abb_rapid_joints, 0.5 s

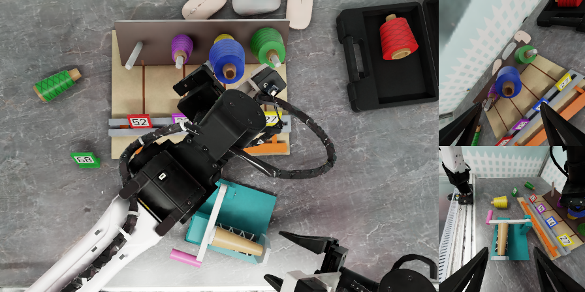R joints 27 34 32 -35 -34 -31, 151 -121 188, 33 80 -51, 94 -31 12, 70. L joints -45 113 97 -28 -22 19, 427 -29 189, 73 -19 -65, -59 -65 -48, 91. Camera 278 -4 719, 10 -3 -99, 0 -100 3
T_ROB_R: MoveAbsJ [26.9,34.2,32.1,-35.1,-33.8,-31.0], vmax, fine, tool0;
T_ROB_R: g_MoveTo 69.9;
T_ROB_L: MoveAbsJ [-45.3,113.2,97.1,-28.4,-21.6,19.4], vmax, fine, tool0;
T_ROB_L: g_MoveTo 91.0;

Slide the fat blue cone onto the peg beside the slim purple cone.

T_ROB_R: g_MoveTo 70.1;
T_ROB_L: MoveAbsJ [-45.3,113.8,97.3,-26.9,-23.1,19.6], vmax, fine, tool0;
T_ROB_L: g_MoveTo 91.8;
